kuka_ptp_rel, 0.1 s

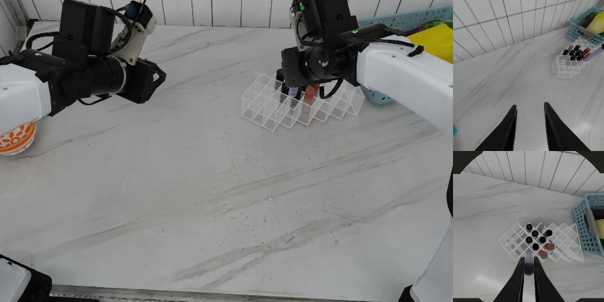R joints 25 99 80 -28 6 7, 437 -121 167, 64 19 -75, 27 -96 -1, 17. L joints -19 81 60 -20 4 3, 384 151 192, 69 -33 -65, -43 -90 1, 41. Camera -149 -21 728, 57 4 -82, 6 -100 -1

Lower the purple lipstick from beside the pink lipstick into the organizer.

R: PTP_REL {A1 -0.04, A2 0.52, A3 0.13, A4 -0.15, A5 -0.01, A6 -0.04}
R: GRIP(9.8)
L: PTP_REL {A1 0.15, A2 -0.21, A3 -0.11, A4 0.09, A5 -0.06, A6 0.25}
L: GRIP(41.6)
